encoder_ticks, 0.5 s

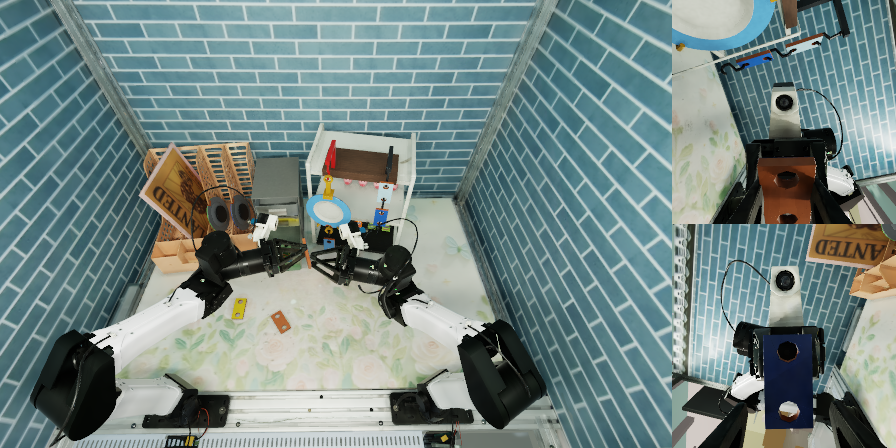R joints 27 77 36 51 -52 85, 259 -22 292, 17 98 11, 24 7 -97, 59. L joints -28 76 45 31 47 -75, 282 12 299, 25 -97 0, -25 -7 97, 34. Camera -128 -60 894, 64 -1 -77, -1 -100 1
2358,2922,2459,2630,1451,3012,59,1726,2916,2564,2395,2579,1196,34

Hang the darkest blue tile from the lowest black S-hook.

2380,2939,2470,2634,1472,3005,60,1726,2917,2564,2395,2579,1196,28
